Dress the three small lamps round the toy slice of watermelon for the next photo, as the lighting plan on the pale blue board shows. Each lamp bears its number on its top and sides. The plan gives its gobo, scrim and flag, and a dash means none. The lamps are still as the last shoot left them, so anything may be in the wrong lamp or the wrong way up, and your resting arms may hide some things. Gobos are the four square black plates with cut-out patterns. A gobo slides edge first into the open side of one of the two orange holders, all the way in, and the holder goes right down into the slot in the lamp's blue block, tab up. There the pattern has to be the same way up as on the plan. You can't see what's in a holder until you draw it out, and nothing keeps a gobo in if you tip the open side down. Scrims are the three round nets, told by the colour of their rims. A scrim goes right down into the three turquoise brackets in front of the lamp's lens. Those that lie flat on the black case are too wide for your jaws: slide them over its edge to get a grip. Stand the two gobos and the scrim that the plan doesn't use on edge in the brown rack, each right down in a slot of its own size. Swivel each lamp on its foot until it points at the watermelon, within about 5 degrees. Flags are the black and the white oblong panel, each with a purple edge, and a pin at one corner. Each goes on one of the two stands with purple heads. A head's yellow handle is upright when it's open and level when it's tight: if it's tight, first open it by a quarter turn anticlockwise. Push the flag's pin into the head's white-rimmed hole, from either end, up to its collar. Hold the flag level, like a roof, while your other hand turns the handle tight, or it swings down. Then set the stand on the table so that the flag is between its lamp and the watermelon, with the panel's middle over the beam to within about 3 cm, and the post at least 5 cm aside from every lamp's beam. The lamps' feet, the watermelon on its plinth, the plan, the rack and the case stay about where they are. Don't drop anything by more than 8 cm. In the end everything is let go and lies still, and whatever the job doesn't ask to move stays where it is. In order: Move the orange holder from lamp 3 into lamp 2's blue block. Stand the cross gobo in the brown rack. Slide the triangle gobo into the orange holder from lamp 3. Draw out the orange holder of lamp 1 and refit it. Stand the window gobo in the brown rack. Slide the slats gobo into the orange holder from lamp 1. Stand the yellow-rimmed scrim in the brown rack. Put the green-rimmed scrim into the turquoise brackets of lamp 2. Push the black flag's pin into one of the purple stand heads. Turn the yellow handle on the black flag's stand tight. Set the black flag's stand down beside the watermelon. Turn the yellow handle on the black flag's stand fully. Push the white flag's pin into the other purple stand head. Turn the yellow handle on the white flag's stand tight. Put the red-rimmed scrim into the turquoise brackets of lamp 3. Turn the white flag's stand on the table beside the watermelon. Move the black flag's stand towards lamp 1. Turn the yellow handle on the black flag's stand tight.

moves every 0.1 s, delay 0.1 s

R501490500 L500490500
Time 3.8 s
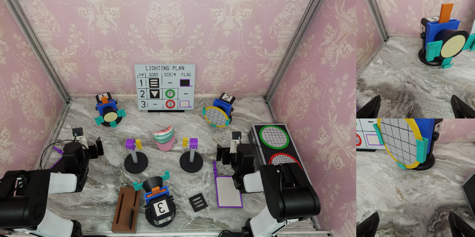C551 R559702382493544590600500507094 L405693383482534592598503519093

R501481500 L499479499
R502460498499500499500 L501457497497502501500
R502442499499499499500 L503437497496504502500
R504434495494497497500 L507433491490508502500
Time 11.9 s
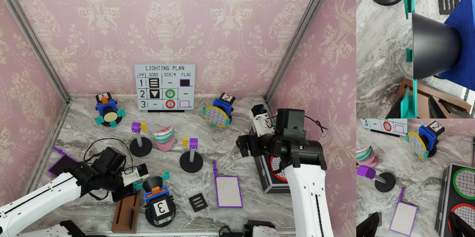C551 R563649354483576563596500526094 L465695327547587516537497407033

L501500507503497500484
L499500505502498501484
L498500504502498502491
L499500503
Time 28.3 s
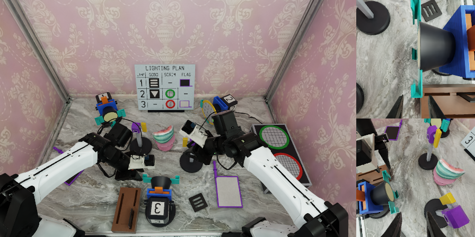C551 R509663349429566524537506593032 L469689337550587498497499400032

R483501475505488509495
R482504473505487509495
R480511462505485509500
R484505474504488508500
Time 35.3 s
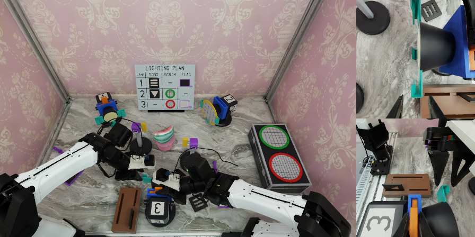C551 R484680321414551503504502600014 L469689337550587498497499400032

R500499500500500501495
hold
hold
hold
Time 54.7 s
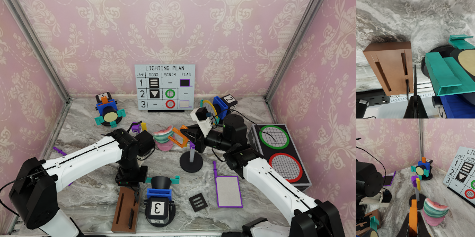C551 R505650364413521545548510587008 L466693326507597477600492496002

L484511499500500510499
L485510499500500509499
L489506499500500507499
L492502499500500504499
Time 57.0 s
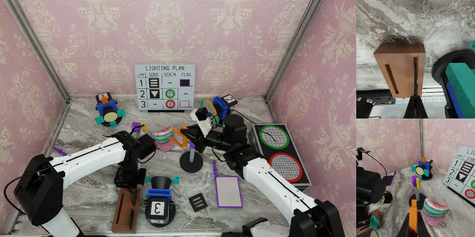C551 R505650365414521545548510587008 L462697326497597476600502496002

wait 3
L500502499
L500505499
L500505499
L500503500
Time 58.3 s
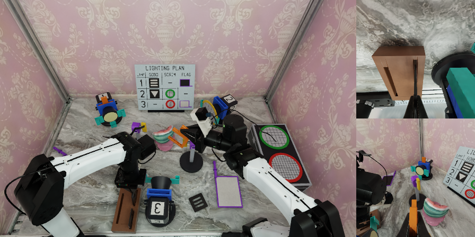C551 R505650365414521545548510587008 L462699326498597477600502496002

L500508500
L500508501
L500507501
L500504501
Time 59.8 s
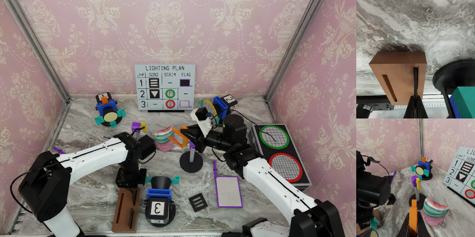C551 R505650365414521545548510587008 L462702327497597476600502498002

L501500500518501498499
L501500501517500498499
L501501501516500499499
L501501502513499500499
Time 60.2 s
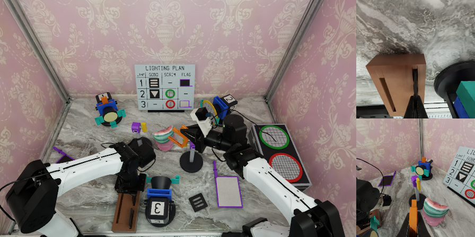C551 R505650365414521545548510587008 L462704326498599490600501496002

L501501501512499499499
L501502501511499499499
L501502502509499499499
L501501502506499500499
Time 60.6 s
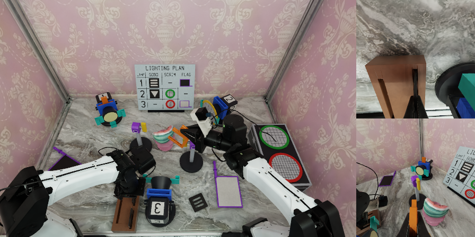C551 R505650365414521545548510587008 L461705325498600500600502496002

L501501503504499500499
L500501502
L500501502
L500501502
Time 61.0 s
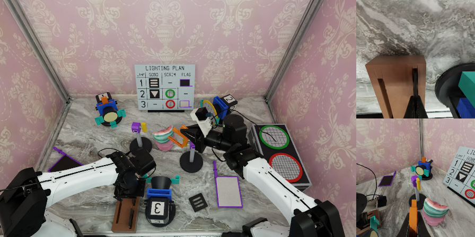C551 R505650365414521545548510587008 L462705325498600501600502497002

L500501503
L500501503
L500501503
L500501503
L500501503
L500501503
L500501503
L500501503
L500503501499500500499
L499505500497500501499
L499505500
L500505499
L500505499498501500516
L500505499498501500516
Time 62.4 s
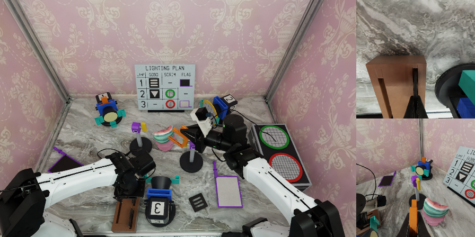C551 R505650365414521545548510587008 L461705325498600502600502497004

L500504499497501500512
L503498500
L504496500
L505495500
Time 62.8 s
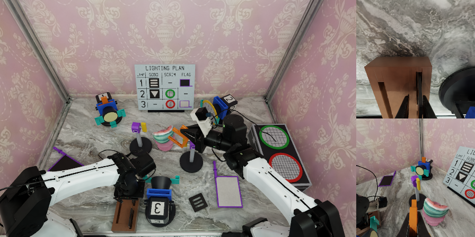C551 R505650365414521545548510587008 L460708325496600501600504497017

L505486500
L505477500
L503472489
L499471476498499499500
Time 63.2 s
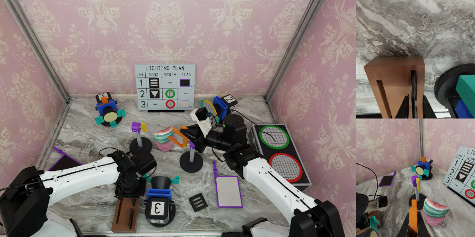C551 R505650365414521545548510587008 L462704325499600501600502496017

L497474464498499498506
L498478461498498497505
L499484465499496497500
L496490469499495499500
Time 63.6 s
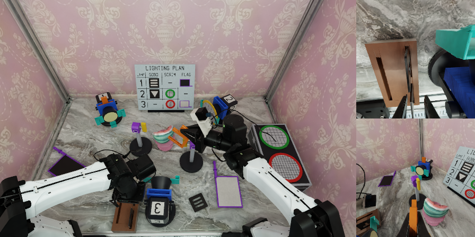C551 R505650365414521545548510587008 L464696317503600502600497493022

L494496475498495501500
L492499479498495502500
L490501483498496503500
L490502484498497503500
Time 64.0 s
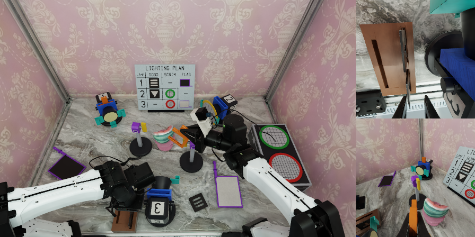C551 R505650365414521545548510587008 L464694311504600502600496495022

L490502485498498503500
L490501486498498503500
L490501486498498503500
L490501486498498504500
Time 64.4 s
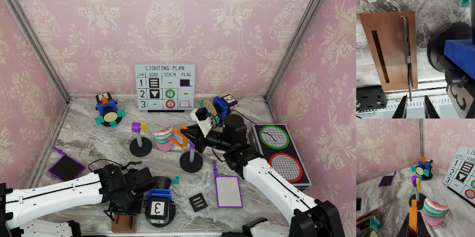C551 R505650365414521545548510587008 L463694308502600500600498495022

L491501489498498503500
L491501492498498503500
L492501494499498502500
L493501494
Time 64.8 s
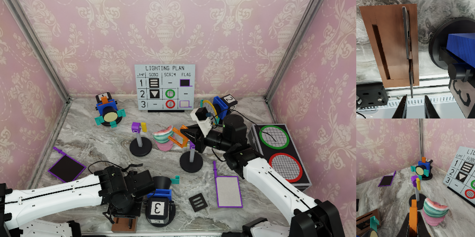C551 R505650365414521545548510587008 L463694306500600500600499495022

L493501494
L493501494
L494501496
L496501497
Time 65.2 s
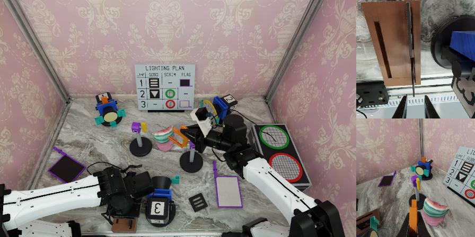C551 R505650365414521545548510587008 L462694305500600499600500495022

L498501499
hold
hold
hold
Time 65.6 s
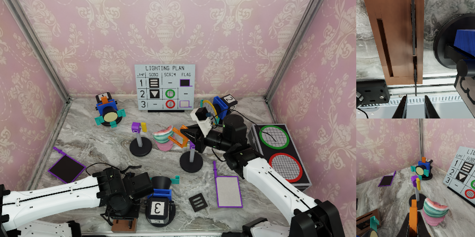C551 R505650365414521545548510587008 L461695305499600499600501496022

L500507502500498500500
L500514504500497500500
L501521504500497500500
L504525505501497499500
L506523506501498498500
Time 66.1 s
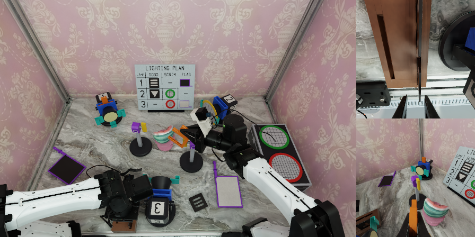C551 R505650365414521545548510587008 L459699304497600498600503497022

L507521507
L508512507501498498500
L508507506
L506504505501499499487
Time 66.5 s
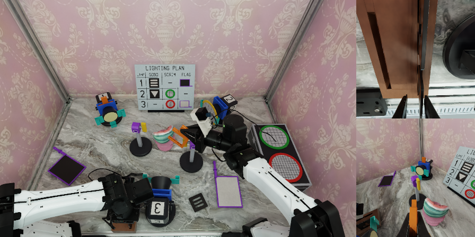C551 R505650365414521545548510587008 L460704304498600498600502498022

L505503504501499499487
L504503504500499499494
L503503504
L502503503
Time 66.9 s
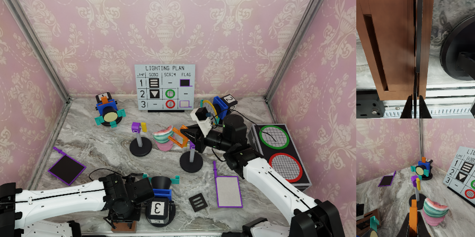C551 R505650365414521545548510587008 L461704305499600499600501499008

L502501501
hold
hold
hold
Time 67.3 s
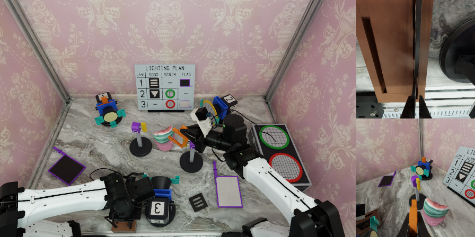C551 R505650365414521545548510587008 L461705305499600499600501500008

hold
hold
L500500500500501500492
L500500500500500500492
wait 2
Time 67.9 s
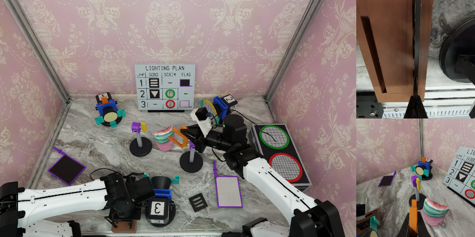C551 R505650365414521545548510587008 L461705305499600499600501500002

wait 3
L500495500
L500491500
L500484500
L500478500
L500475500
L498475500
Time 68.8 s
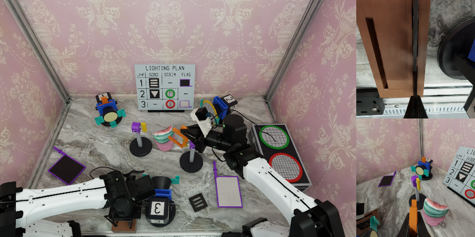C551 R505650365414521545548510587008 L461702305498600498600502500002

L498481500
L498487499
L497492499
L499492500
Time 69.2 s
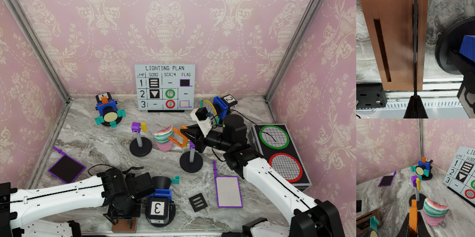C551 R505650365414521545548510587008 L461698305498600498600502500002

L500492500
L500492501
L500494501
L500496501
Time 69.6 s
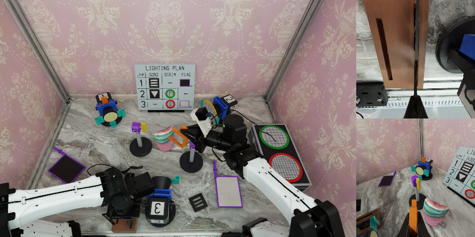C551 R505650365414521545548510587008 L461697305498600498600502500002

hold
hold
hold
hold
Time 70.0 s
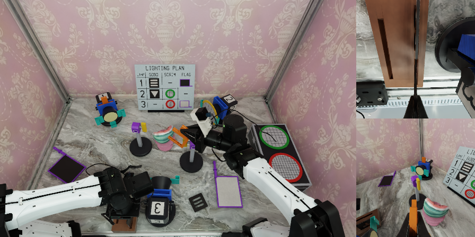C551 R505650365414521545548510587008 L461696305499600498600501500002

R494500496501497502493 L499490500
R488499493502494504493 L498480499500502499499
R482500488503490507493 L492468497499504497499
R478503483503487509493 L484463494497506496499
R476505479503486509493 L478465492496508496499
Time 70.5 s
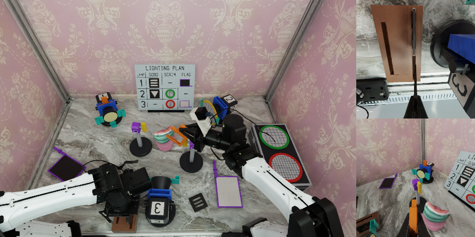C551 R503649364411517543545509589008 L461689306503600499600497499002

R474503473504483511493 L474467489495513494499
R473499467506481513493 L472468487495517491499
R480499472505485510493 L479479489496515493499
R482498467505484510493 L485482490498518492499
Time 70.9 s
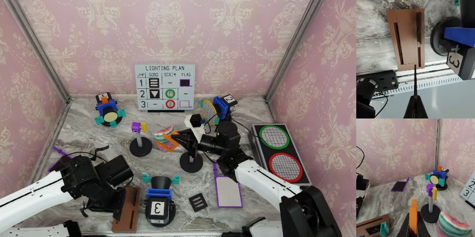C551 R496651358405507530530510595008 L453677305512599498599488492002

R483497462507482511493 L489484491499521490499
R483503453507478511493 L492481495501523488499
R485506448506477510493 L494479498505524486499
R491502459505483508493 L499486497504520490499
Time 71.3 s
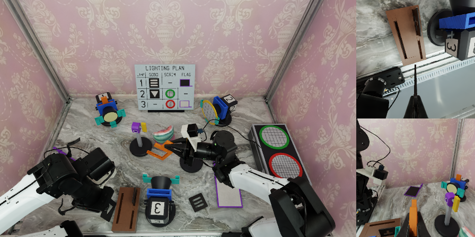C551 R491652348401497513512506599008 L448671304521598497595479478002

R495498463506485507493 L502487499505521490499
R497500465505487506493 L504486503506522489499
R498504473502490503493 L505482508510523487499
R499506481499493501493 L507480509512525487499
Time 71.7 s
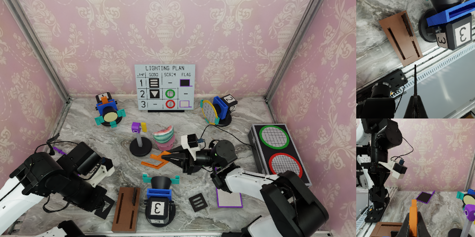C551 R489651338401489498498499600008 L446666304529596498588472461002

R500505490498496500493 L509480510514526487499
R499507493497498499493 L511480513514526488499
R499509495496498499493 L512481516515526488499
R499510495496499498493 L513480518515526488499
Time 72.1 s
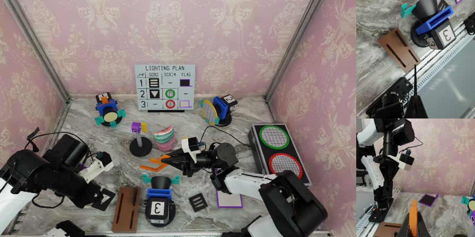C551 R489650336401487494494497600008 L446660308539592504575471441002

R499509496496499499493 L515481520516526489499
R499506497497499499493 L516482522516527489499
R500502499 L517483524517527489499
L518482526518526488499
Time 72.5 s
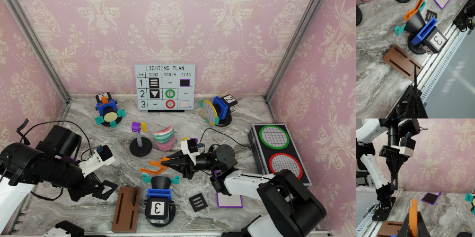C551 R489653334401488493493500600008 L448655313547588507559475423002

L520482527518526487499
L521482530519526486499
L523483531520525485499
L525484532520525485499
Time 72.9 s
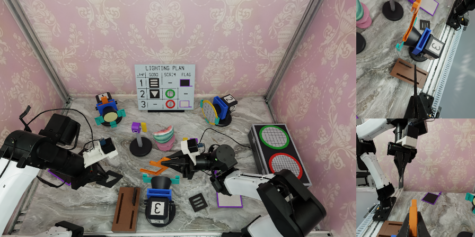C551 R489653334401488493493501600008 L450651320555583507540482410002

L528488529519524485499
L529490527517522485499
L527492523514519486499
L522492517511514488499
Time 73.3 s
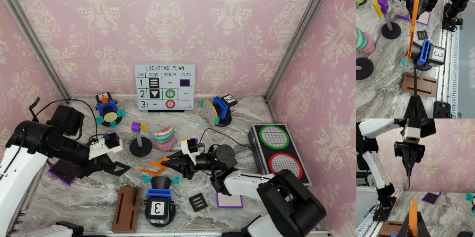C551 R489653334401488493493501600008 L455650327563577506520491403002

L521494513509510489499
L520495510507508490499
L520497509506507491499
L519501507504507492499
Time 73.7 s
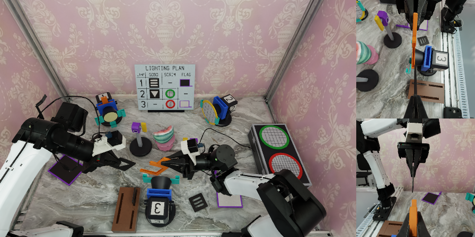C551 R489653334401488493493501600008 L458649330567574506513497401002

L519503507503506493499
L519504507502506493499
L518504507502505493499
L515503507501504493499
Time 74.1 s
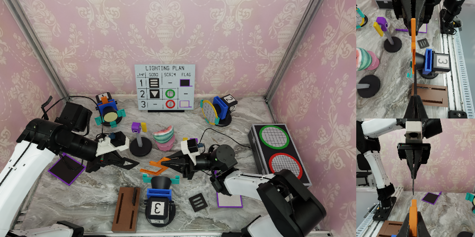C551 R489653334401488493493501600008 L461650331569572506509500400002

L513502505500503494499
L512500505500503494499
L511500504500503494499
L511500503499503494499
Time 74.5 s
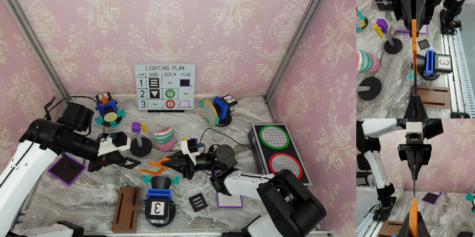C551 R489653334401488493493501600008 L462650332570571506508501400002

L510500503499503495499
L509501503499502496499
L506500502500501497499
L503499500
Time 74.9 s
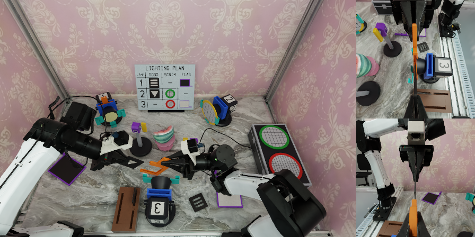C551 R489653334401488493493501600008 L464650332572569504506500400002

hold
hold
hold
hold
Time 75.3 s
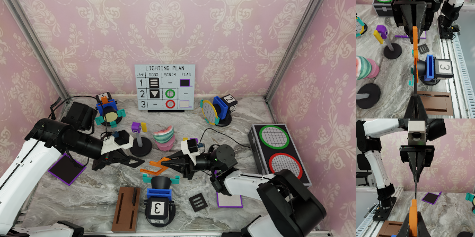C551 R489653334401488493493500600008 L465650333573568504506500400002

hold
hold
hold
hold
hold
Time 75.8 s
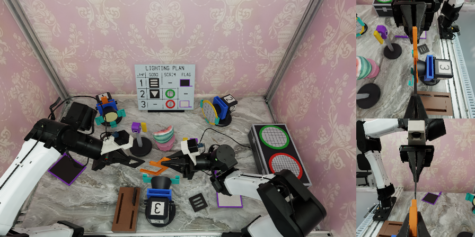C551 R489653334401488493493500600008 L465650333573568504506500400002

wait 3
L502503500
L504504499500498500499
L506505499
L504502502502497500499
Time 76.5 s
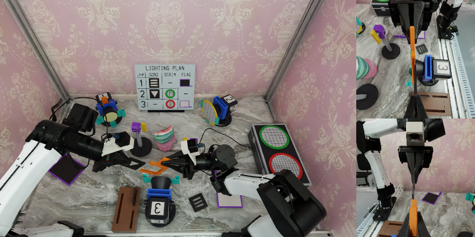C551 R489653334401488493493501600008 L466651331574568503505498400002

L502499506503497501499
L500500508503497501499
L499501507503498502499
L498501507503498502499
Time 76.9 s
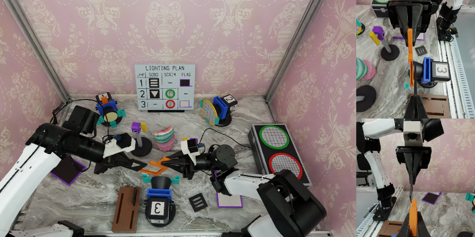C551 R489653334401488493493501600008 L467651330574567503506498400002

L498501506503498502499
L498501505502498501499
L499500504
L499500502
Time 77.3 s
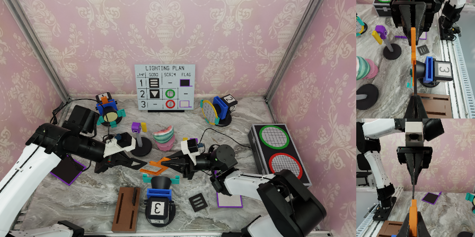C551 R489653334401488493493501600008 L466651332573568506508500400002

hold
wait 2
L501502500
L503504500499499500499
L503504500
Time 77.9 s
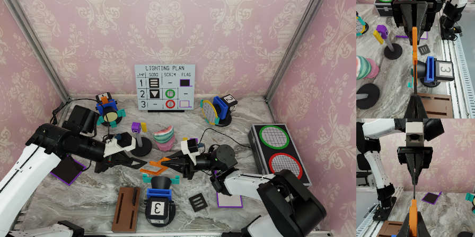C551 R489653334401488493493501600008 L466652332573568506509500400002

L502502500
hold
hold
hold
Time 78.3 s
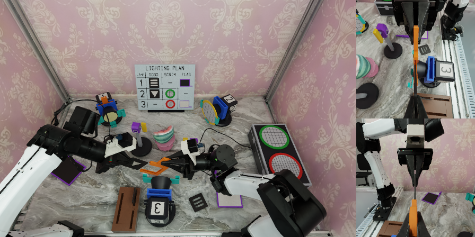C551 R489653334401488493493501600008 L467652332573568507510500400002

hold
L504501499
L506503500
L506503500
L504502502
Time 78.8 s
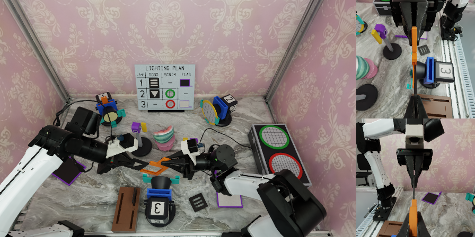C551 R489653334401488493493501600008 L468653332573568506509499400002

L502500502
hold
hold
hold
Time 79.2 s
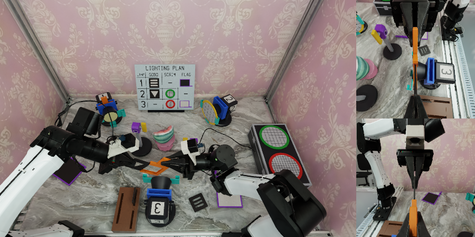C551 R489653334401488493492501600008 L469653332573568507509499400002

hold
L501499500
L503497500
L503497500
L503497501
L503497501
L503497501
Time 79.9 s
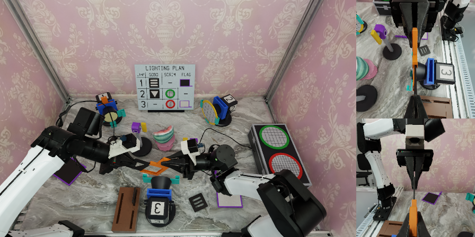C551 R489653334401488492492501600008 L469653332573568506510499400002

L503498501
L503499501
L503500501
L504501502500501498499
